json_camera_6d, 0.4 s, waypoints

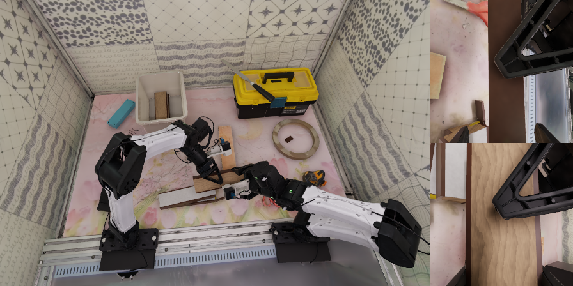R 77 127 866, -61 -10 79, -15 -96 -24, 60. L 11 128 867, 64 72 27, 15 23 -96, 61. Camera 920, 0 -52 -85
{"right": {"position": [0.077, 0.127, 0.866], "rotation": [-0.779, 0.267, -0.567, -0.152, -0.958, -0.243], "gripper": 0.060}, "left": {"position": [0.011, 0.128, 0.867], "rotation": [0.756, -0.653, -0.034, 0.155, 0.230, -0.961], "gripper": 0.061}}

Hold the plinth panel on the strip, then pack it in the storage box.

{"right": {"position": [0.076, 0.127, 0.866], "rotation": [-0.774, 0.266, -0.575, -0.151, -0.959, -0.240], "gripper": 0.019}, "left": {"position": [0.013, 0.128, 0.866], "rotation": [0.749, -0.661, -0.041, 0.155, 0.235, -0.959], "gripper": 0.060}}
